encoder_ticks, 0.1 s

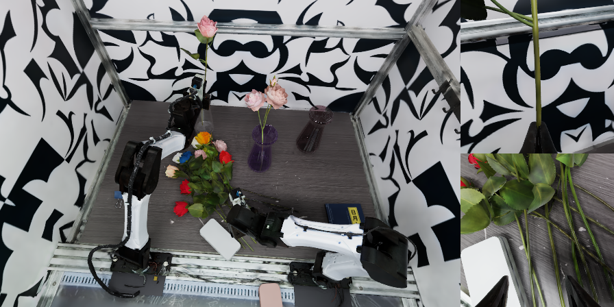R joints 71 79 44 -25 16 39, 151 -12 79, 43 37 -83, 49 -86 -13, 55. L joints -15 124 85 49 -3 9, 612 142 268, 96 -23 16, -21 -97 -15, 1. Camera -121 -2 928, 54 3 -84, 6 -100 1
2853,2948,2547,1769,2232,2496,55,1882,3457,3015,2611,2019,2154,1

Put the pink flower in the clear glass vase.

2853,2948,2547,1769,2232,2496,55,1881,3468,2984,2637,2017,2149,0
